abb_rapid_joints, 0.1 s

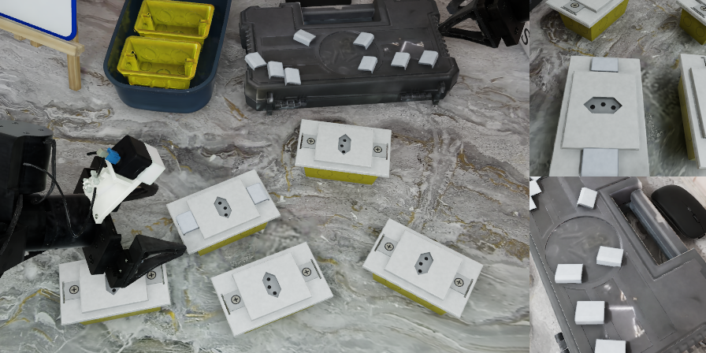R joints -8 132 122 -61 -47 -66, 522 -259 149, 32 69 -64, 91 -42 0, 39. L joints -16 68 26 -2 42 29, 241 118 102, 32 -79 -52, -91 -41 7, 89. Camera -110 3 746, 54 -1 -84, -1 -100 1
T_ROB_R: MoveAbsJ [-7.8,131.9,121.5,-60.8,-47.1,-65.5], vmax, fine, tool0;
T_ROB_R: g_MoveTo 38.8;
T_ROB_L: MoveAbsJ [-15.8,68.1,25.6,-2.1,42.0,29.0], vmax, fine, tool0;
T_ROB_L: g_MoveTo 88.5;

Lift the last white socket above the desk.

T_ROB_R: MoveAbsJ [-7.7,132.2,121.0,-60.4,-46.6,-65.0], vmax, fine, tool0;
T_ROB_R: g_MoveTo 39.3;
T_ROB_L: MoveAbsJ [-16.2,67.8,25.6,1.2,39.6,28.8], vmax, fine, tool0;
T_ROB_L: g_MoveTo 89.6;
